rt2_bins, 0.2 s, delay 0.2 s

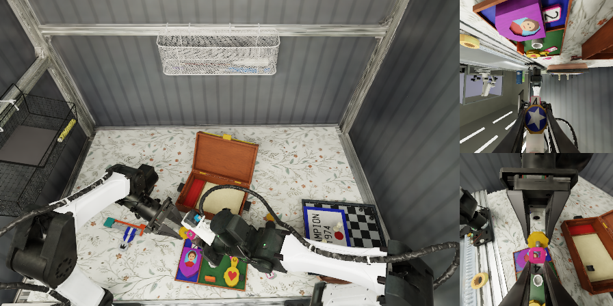R 161 38 171, 35 73 -59, 90 -44 -1, 21. L 184 84 165, -40 -79 -46, 90 -44 -3, 33. Camera -122 -49 882, 63 -1 -77, -2 -100 0

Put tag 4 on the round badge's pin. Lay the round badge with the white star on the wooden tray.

0 128 127 128 127 131 128 255 128 128 128 128 128 128 255
